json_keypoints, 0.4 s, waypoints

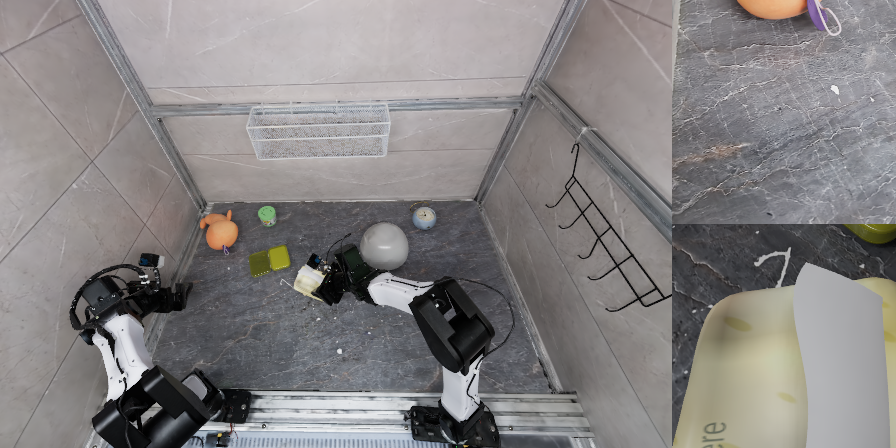R 329 55 76, 26 71 -66, 94 -35 -2, 66. L 246 447 176, 78 0 -63, 0 -100 0, 94. Camera -99 -57 876, 64 8 -76, 8 -100 -4
{"right": {"points": [298.4, -30.4, 154.7, 288.9, 69.9, 76.6, 369.3, 39.5, 75.1]}, "left": {"points": [153.2, 446.8, 251.9, 246.7, 389.8, 176.7, 246.3, 503.8, 176.2]}}

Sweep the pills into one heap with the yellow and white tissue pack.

{"right": {"points": [274.3, -57.2, 153.3, 265.0, 35.6, 74.4, 310.4, 27.7, 73.3]}, "left": {"points": [153.1, 447.0, 251.8, 246.6, 389.7, 176.8, 246.4, 503.7, 176.1]}}
